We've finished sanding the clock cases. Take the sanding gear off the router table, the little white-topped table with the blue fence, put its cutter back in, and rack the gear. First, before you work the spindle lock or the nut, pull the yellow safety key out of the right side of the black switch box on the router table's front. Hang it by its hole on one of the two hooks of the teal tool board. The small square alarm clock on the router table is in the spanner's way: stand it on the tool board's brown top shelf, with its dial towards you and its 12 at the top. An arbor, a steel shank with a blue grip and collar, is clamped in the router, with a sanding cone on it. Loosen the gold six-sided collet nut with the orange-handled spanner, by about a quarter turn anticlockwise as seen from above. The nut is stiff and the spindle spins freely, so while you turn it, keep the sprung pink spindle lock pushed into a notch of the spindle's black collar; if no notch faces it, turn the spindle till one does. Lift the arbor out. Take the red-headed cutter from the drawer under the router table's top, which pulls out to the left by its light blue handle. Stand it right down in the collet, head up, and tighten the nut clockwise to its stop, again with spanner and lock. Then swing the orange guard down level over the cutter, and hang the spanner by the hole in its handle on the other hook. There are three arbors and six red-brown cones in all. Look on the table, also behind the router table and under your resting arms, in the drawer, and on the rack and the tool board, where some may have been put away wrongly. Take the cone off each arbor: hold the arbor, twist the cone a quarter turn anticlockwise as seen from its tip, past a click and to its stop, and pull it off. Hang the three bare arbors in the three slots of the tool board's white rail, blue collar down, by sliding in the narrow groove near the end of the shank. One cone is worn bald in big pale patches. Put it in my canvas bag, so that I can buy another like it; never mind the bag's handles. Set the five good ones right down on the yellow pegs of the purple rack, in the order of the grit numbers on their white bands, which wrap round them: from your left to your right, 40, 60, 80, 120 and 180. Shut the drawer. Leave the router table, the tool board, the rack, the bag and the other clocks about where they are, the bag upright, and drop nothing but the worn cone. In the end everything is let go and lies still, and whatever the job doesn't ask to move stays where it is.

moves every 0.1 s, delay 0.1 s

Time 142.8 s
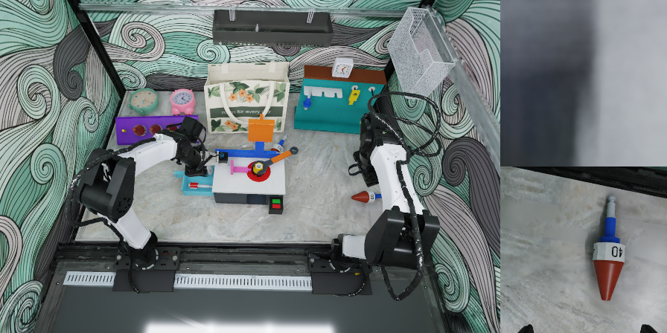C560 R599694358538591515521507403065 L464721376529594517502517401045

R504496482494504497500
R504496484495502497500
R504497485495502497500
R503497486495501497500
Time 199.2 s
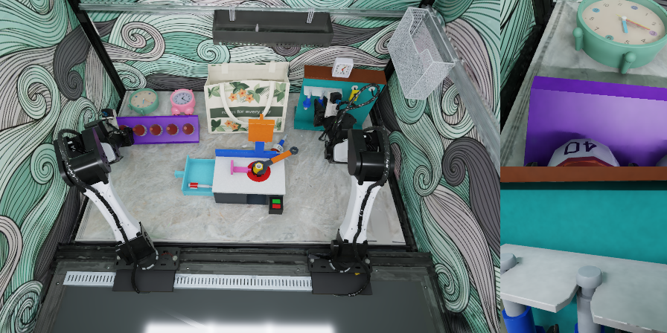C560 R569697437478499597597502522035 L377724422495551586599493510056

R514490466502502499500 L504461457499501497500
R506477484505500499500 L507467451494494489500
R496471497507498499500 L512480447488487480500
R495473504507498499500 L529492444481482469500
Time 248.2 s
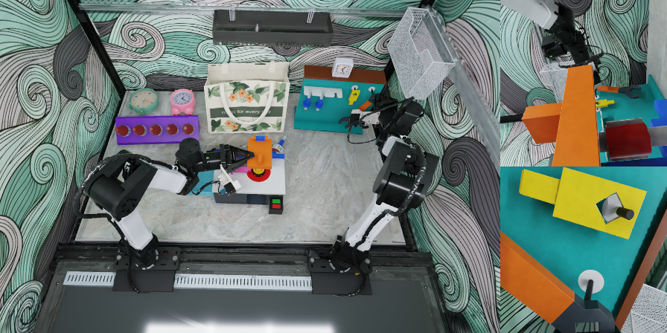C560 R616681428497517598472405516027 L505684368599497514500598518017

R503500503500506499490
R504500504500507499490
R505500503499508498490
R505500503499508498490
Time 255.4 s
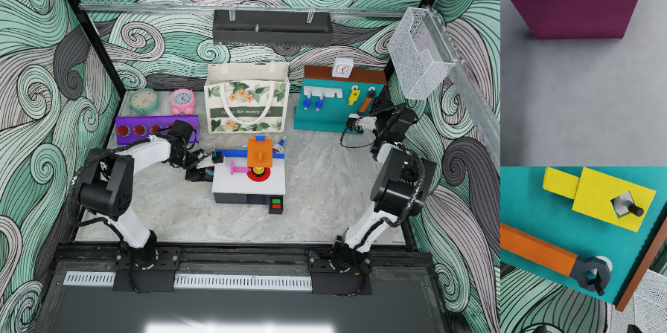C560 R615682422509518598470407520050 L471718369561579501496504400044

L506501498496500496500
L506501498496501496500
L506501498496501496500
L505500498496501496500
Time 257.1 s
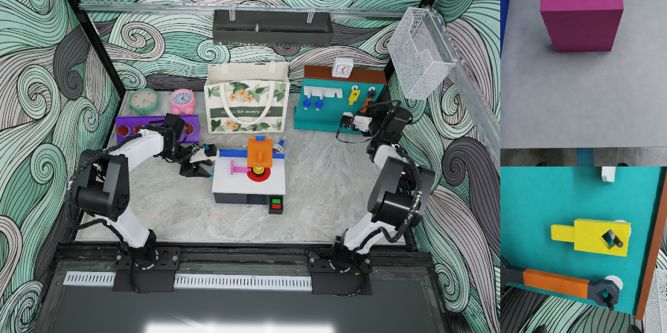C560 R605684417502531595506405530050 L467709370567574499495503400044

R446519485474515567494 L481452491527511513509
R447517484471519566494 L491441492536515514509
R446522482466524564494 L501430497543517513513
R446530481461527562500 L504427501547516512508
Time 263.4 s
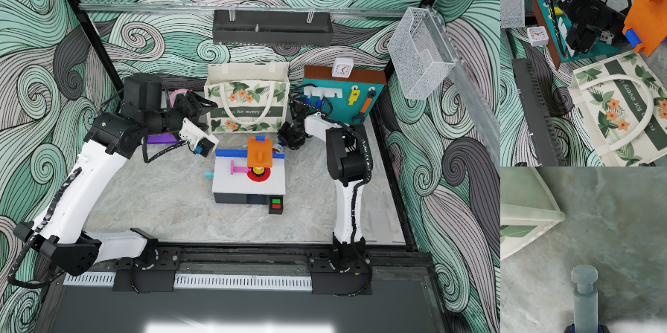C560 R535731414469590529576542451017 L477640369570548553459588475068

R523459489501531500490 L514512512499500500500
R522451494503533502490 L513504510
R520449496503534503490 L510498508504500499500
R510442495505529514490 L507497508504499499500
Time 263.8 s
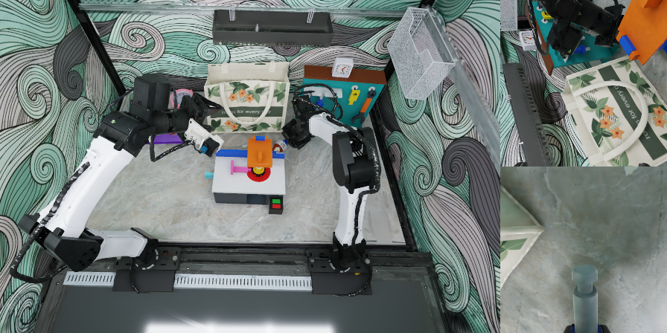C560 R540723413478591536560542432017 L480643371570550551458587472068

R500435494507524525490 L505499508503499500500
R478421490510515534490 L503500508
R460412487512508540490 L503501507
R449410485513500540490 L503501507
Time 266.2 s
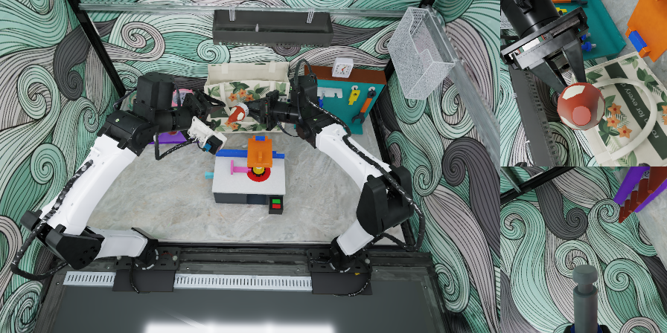C560 R498655393412526539504588453016 L481642373570548553459587475068

R500506501
R500505501
R500503501
R501503501
R501503501
R500503501
R500503501
R500503501
R500503501
R501503501
R500503501
R500503501
R500502501
R500502501
L509504507501499499500
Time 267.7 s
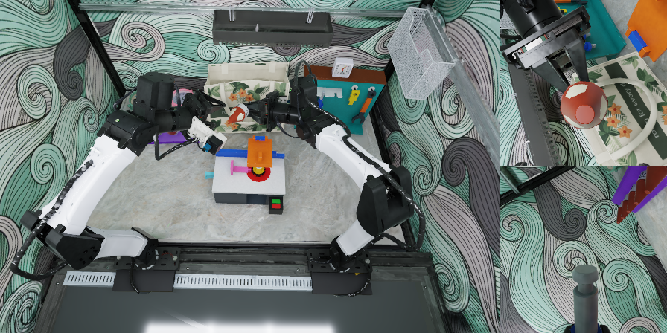C560 R498656393412526539505587452016 L481642373570548553459587475068

L519508514503497499500
L525512518503497499500
L524512520502497499500
L518506520502496497500
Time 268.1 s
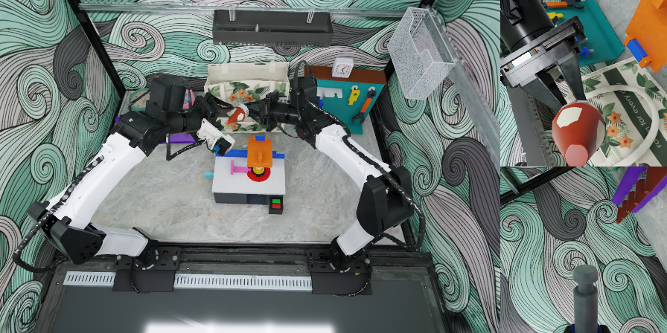C560 R498656393412527539505587452016 L487647375570550552456587475068

L515502518502496497500
L514501516502497497500
L515502515502497497500
L514503515502497497500
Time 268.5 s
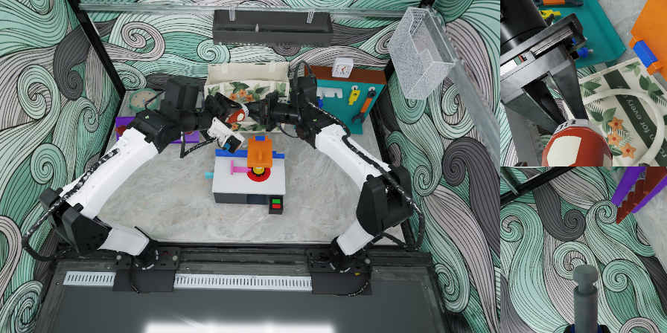C560 R498657393412527539505587451016 L492651380569550552456587475068

L514503513501497497500
L509501510501497498500
L505499507501498498500
L502496505501498498500
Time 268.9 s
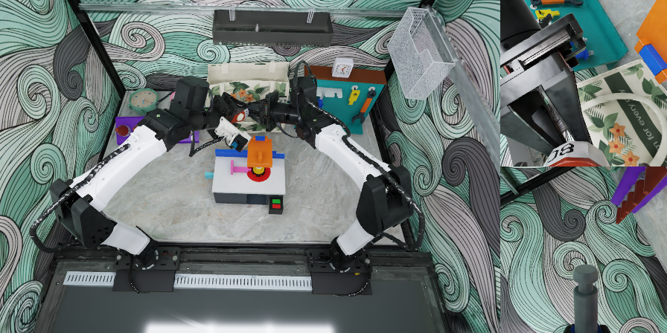C560 R498657393412527539505587451016 L496654382569550552456587475068

L501494504501498497500
L500495504501498498500
L500495503501498498500
L500496503
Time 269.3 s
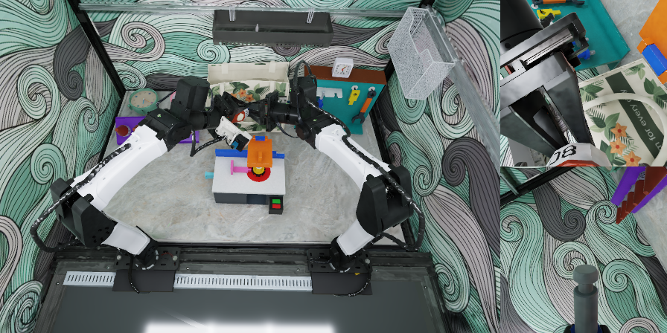C560 R498657393412527539505587451016 L496654383569549553457587475068

L500497502
L500498502
L500498501
hold
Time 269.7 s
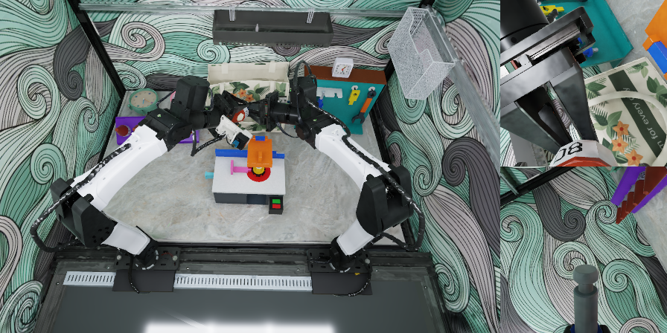C560 R498657393412527539505587451016 L496653383569548554459588475068

hold
L500499500500500500460
L500499500500500500460
L500499500500500500460
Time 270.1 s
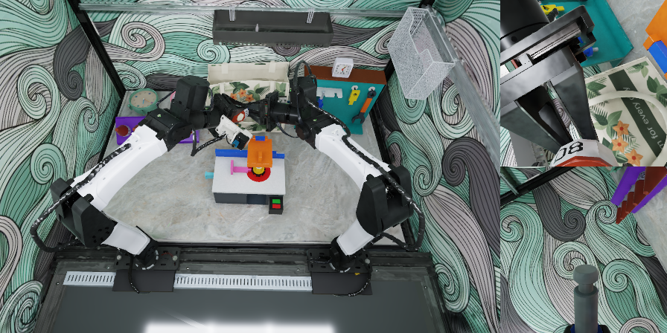C560 R498657393412527539505587451016 L496653384569548554458587475047

L500498500501500499460
L500498500501500499460
L500498500500500499460
hold
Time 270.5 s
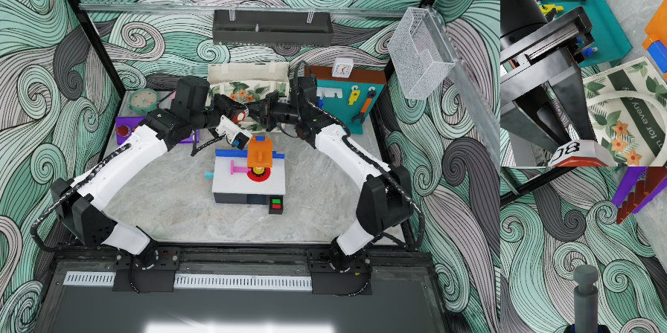C560 R498657393412527540505587451016 L496653384569548554459587475044

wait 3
R501502501500500499490 L500495498497497490490
R502504503499501499490 L499491497493494480490
R503506504499502498490 L498489497488488468490
R503506506499502499490 L499484498485484460490
R504506508499503499490 L498482498482482455490
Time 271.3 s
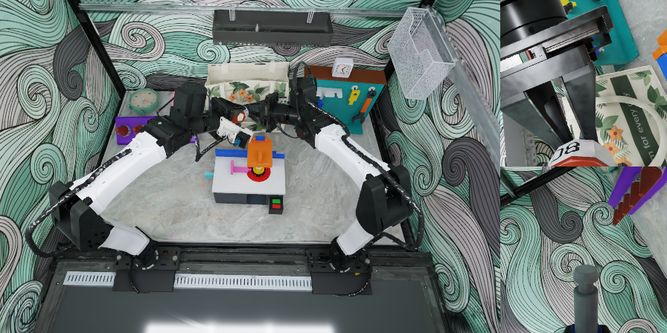C560 R498658393412529539506587450016 L496654384571540558477591465044

R506506510499504499490 L497480499481481453490
R506507510499505498490 L496479500481479453490
R507507510499505498490 L495478500481479452490
R508507511499506498490 L494478500481479452490
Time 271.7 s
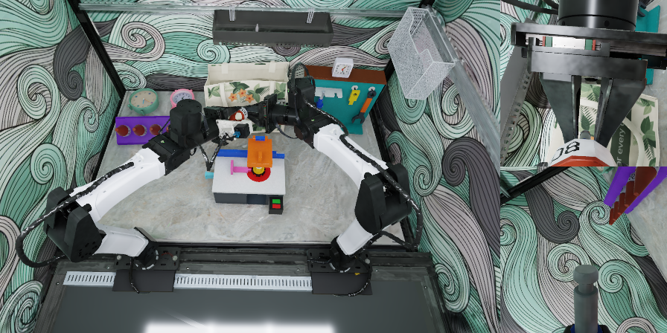C560 R497660393412530538507586449016 L496655384571523567522583448044

R509509512498506498490 L493479500482479451490
R509509512498506498490 L495484500483481456490
R510509513498506498490 L497490501484483461490
R511509513498507498490 L497490500488486468490
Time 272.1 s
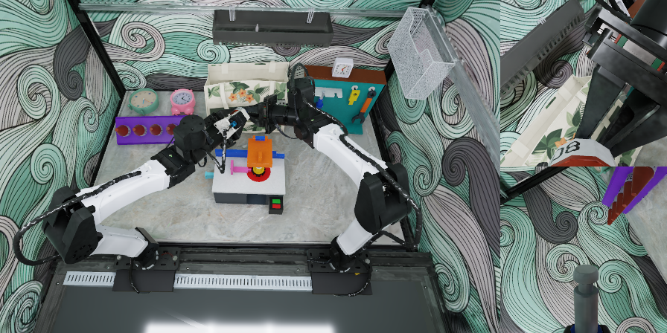C560 R497660393412530537507585448016 L495656384561510578562555444044

R512509514498508497490 L498490500491488474490
R512509514498508497490 L498489500493490477490
R513510515498508497490 L497489500494491478490
R513510515498508497490 L497488499495491479490
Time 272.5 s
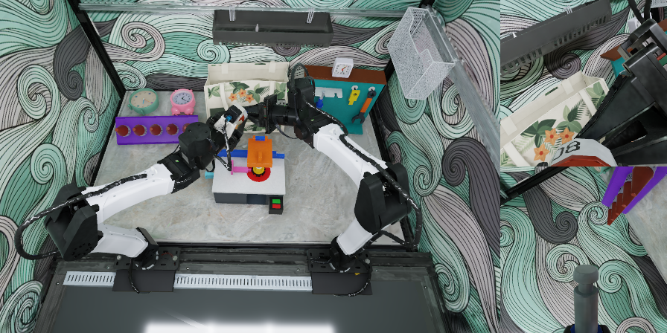C560 R497661393412530538507585448016 L495656384553506585579532448044

R512510514498508497490 L497486499495491479490
R512510514498508497490 L497482499496491478490
R509509510498506497490 L497478501496491477490
R507509508498505498490 L497480501496491478490
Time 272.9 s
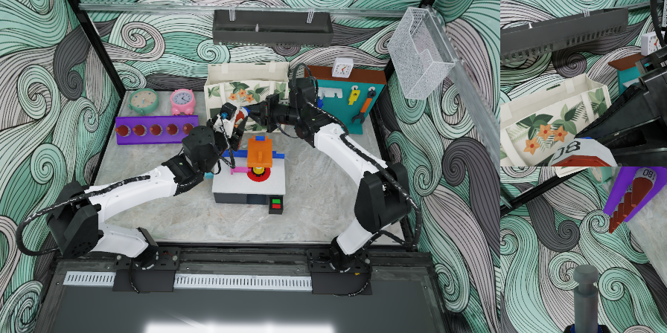C560 R499661395414531541506585448016 L495655384546503589588514454044

R507509508498504498490 L497480501496491478490
R507509508498504498490 L497482501496491479490
R507510508498504498490 L497484501495491480490
R502499501501501500490 L498484500496492482490
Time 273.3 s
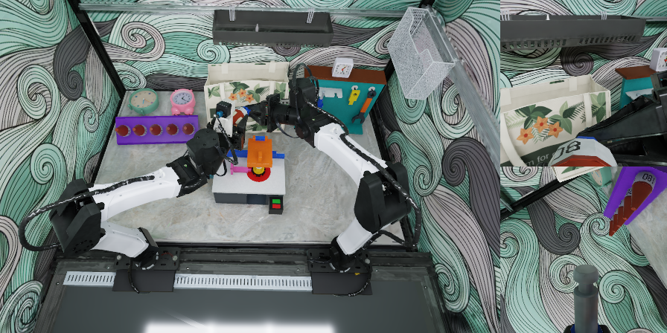C560 R500662396415532542506585448016 L495655384539502592592496461044

R498489495503499502490 L499485500496493484490
R498489495503499501490 L499482500499495487490
R501491497 L499480500501497490490
R501492497 L500481499502498493490
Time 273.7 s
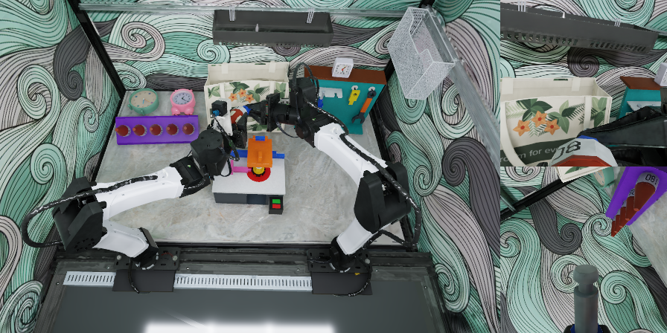C560 R499661396415531543505586448016 L495654384533502594593483467044

R501492497 L500481499503499495490
R501493497 L501481499503499496490
R501493497 L501482499503499496490
R501493497 L501482499504499496490
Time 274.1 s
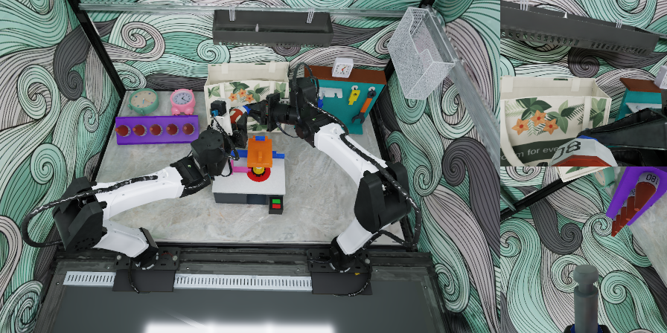C560 R500661396415531543505586449016 L495654384533502594593481468044

R501495497 L500483499503499497490
R500497498 L500485500503499497490
L499488500503499498490
R499503499 L499491501
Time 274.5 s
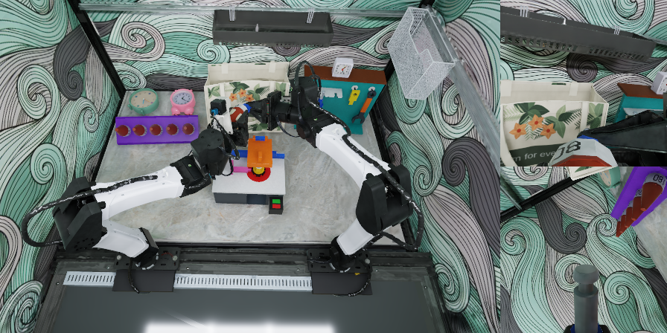C560 R500658396415529545504587451016 L495651383532500595593479468044

R499505498 L499493501
R499506498 L499494500
R499505498 L499494500
R499505498 L499494500
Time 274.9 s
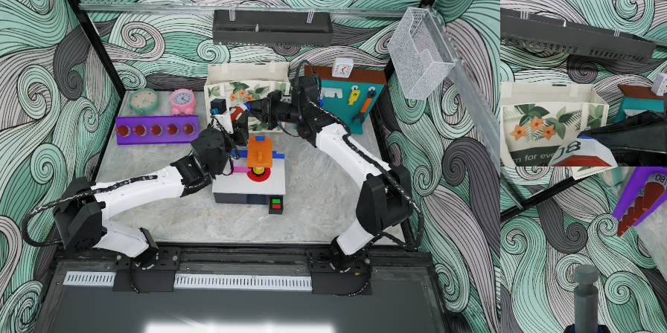C560 R500658396415529545504587451016 L495651384532500595593480468044

R499505498 L499494500
R506497508501504500490 L498506499499500502490
R514488518504509501490 L498518497496501505490
R517485523506511501490 L498520496496501506490
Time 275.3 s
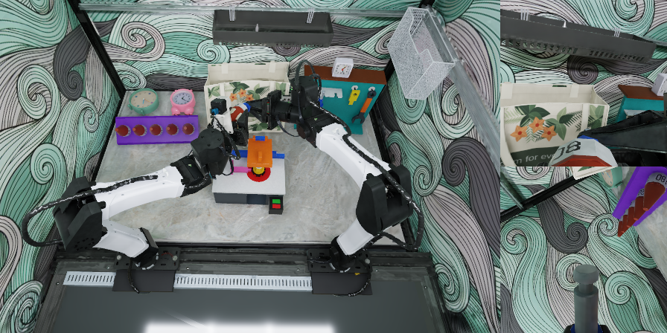C560 R500658396415528545504587451016 L495651384532499595593480468044

R520483526506513502490 L497521494495501507490
R520483528507513502490 L497523493494501508490
R518481528507513503490 L497527492493502509490
R513486526506509503490 L496529492493501510490
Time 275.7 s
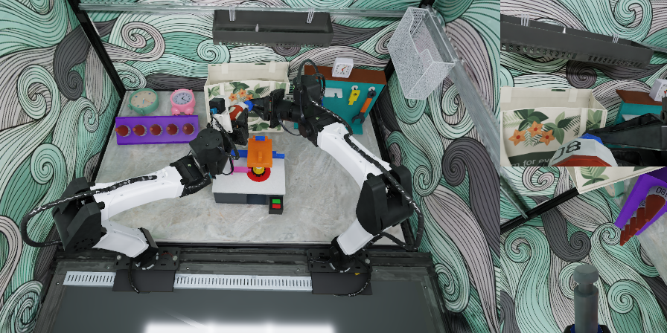C560 R503658399418529549502587452016 L495649383532497595592479468044

R508492524505505503490 L496530491493501511490
R508493523505504503490 L496532491492501511490
R508490521505504503490 L496533491492501512490
R505483512507503504490 L499531494492501511490
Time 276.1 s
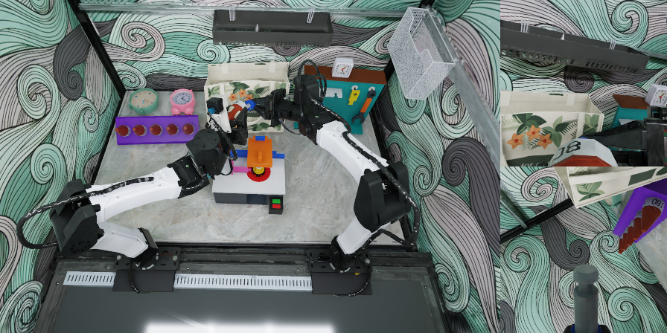C560 R504661402420531550502586449016 L494646382532495594592477467044

R502479504507502504490 L503529497493501510490
R502478504507502504490 L504531499493501510490
R504479506507503504490 L503531499493501510490
R504479506507503504490 L503531499493501510490
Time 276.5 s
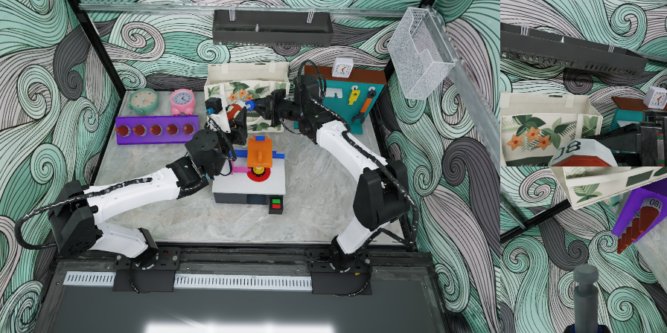C560 R504661402419532550502586449016 L494645381532494594592477467044

R504479506507503504490 L503531499493501510490
R504479506507503504490 L503531499493501510490
R505479507507504504490 L503531499493501510490
R504480506507503504490 L503531499493501510490
R504482505506503503490 L503530499493501510490
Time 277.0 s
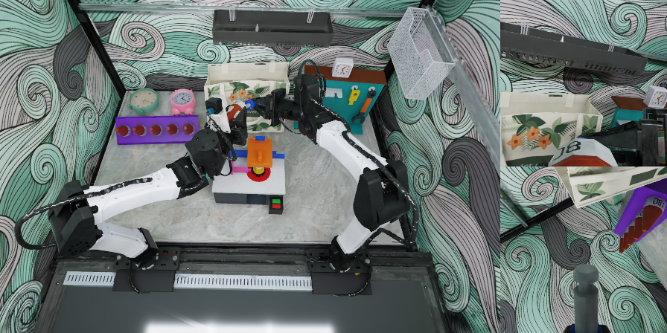C560 R504660402419530550501587450016 L494646381533495594592477467044

R504487504504503502490 L502527500494500509490
R503494503502502501490 L501522500495500507490
R502499503 L500513500497500504490
R501501502 L499505500
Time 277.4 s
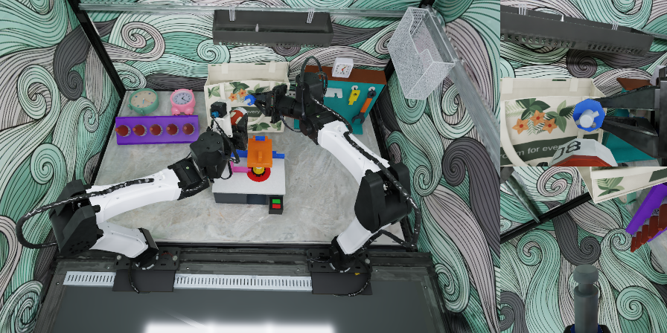C560 R504656403419525553498589455016 L495653381533503594593483468044

R501502502
R501502501 L500497500
R501502501 L500497500
R500502500 L499497500
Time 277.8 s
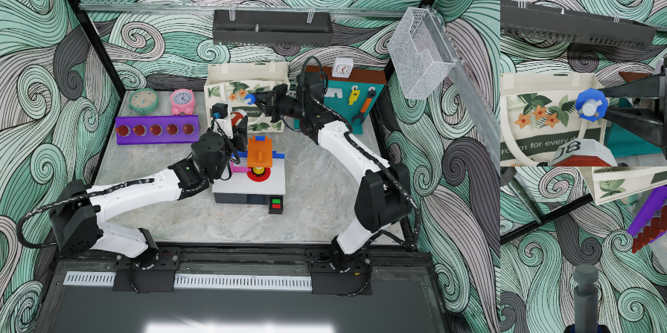C560 R505656403419525553498589455016 L495654381533504594593484468044

R499502500 L500497500
R499502500 L500497500
R499502500 L500497500
R499502500 L500497500
R499502500 L500497500
R499502500 L500497500
L500497500
L500498500
L500498500
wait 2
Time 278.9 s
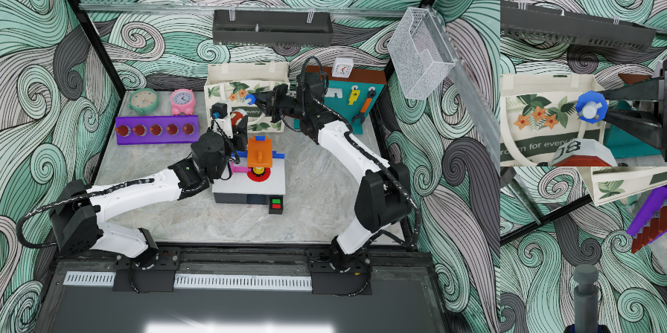C560 R505656403419525553498589454016 L495653381533504594593483468044

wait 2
R511502505508500497490 L497506509498500506490
R522503509516500495490 L494512517496501511490
R539512512528500489490 L490516535494499515490
R550521511537500484490 L487516549492498517490
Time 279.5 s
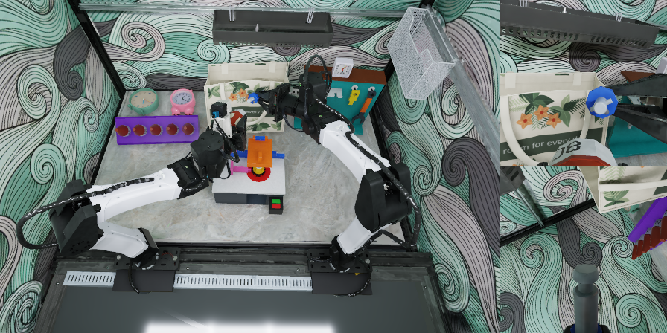C560 R509657406421523556500592461016 L493655383532506595594485469044

R557531510542500477490 L489515559491499517490
R559531510547499474490 L490516561490500517490
R561525508551500470490 L491517562489502515490
R561525507552501467490 L492518562489504513490
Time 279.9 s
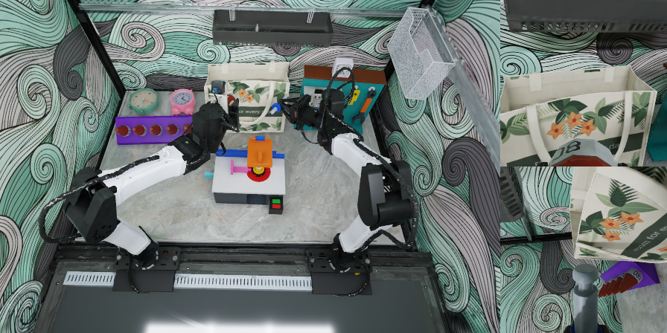C560 R529671411428520567518598491016 L487658403524517595597495476044

R560528506550504463490 L491518562489505511490
R560528504549505461490 L491517562489507510490
R560527504547507458490 L492517562490508508490
R561526503546509456490 L493517562491509506490
